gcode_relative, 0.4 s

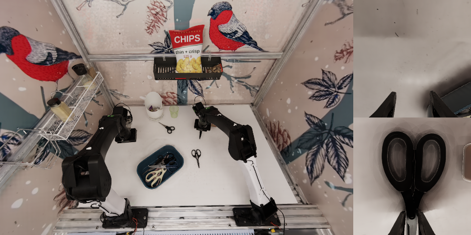R 493 -109 18, 24 -6 -97, -23 -97 0, 14. L 351 324 123, 22 0 -98, 7 -100 2, 43. Camera -51 62 796, 64 0 -77, -1 -100 -1

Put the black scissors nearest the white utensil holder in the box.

T1 G91 G1 X-24.7 Y21.8 Z44.2 A-0.8 B0.4 C12.0 S0.2
T2 G91 G1 X0.0 Y0.0 Z0.0 A0.0 B0.0 C0.0 S43.8
